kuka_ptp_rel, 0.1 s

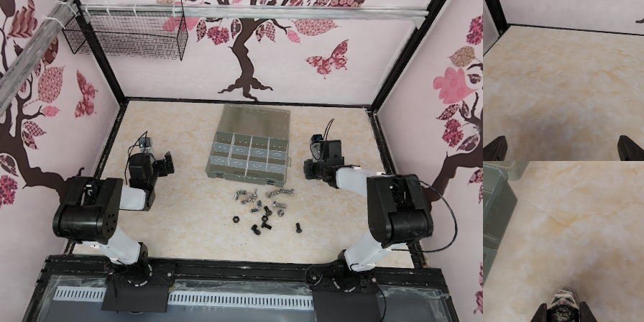R joints 8 94 42 0 0 -1, 382 -249 57, 62 10 -78, 15 -99 0, 23. L joints 0 89 21 46 -6 -4, 387 321 93, 91 10 -39, 12 -99 1, 88. Camera -161 0 897, 55 1 -83, 3 -100 0

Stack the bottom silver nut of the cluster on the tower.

R: PTP_REL {A1 0.01, A2 0.00, A3 0.00, A4 0.00, A5 0.00, A6 0.09}
R: GRIP(20.9)
